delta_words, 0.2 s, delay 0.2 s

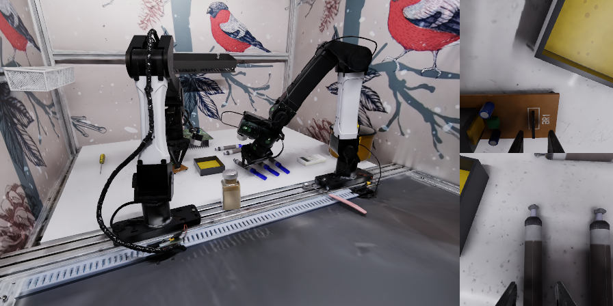R 69 362 816, -33 80 51, 83 -1 56, 37. L -194 351 810, 0 100 -3, 69 -2 -73, 23. Camera 390, 0 37 93, 100 0 0

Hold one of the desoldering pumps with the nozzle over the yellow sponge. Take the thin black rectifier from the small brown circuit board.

R left 2 down 11 near 1 tipleft 1 close 1 L left 1 down 11 away 2 tipaway 1 close 1
